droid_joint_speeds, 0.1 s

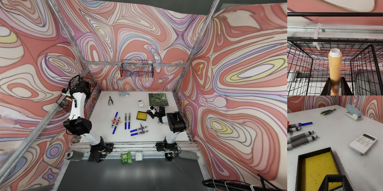R joints 7 100 28 41 -51 -23, 338 -135 83, 46 83 -32, 87 -49 -2, 24. L joints 15 98 111 -81 -56 -65, 303 524 345, 0 85 -53, 100 1 2, 14. Camera -135 -55 921, 66 -3 -75, -2 -100 3

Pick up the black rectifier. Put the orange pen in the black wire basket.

[0.00, 0.00, 0.00, 0.00, 0.00, 0.00, 1.00, -0.01, -0.01, -0.04, 0.02, -0.01, 0.01, 1.00]
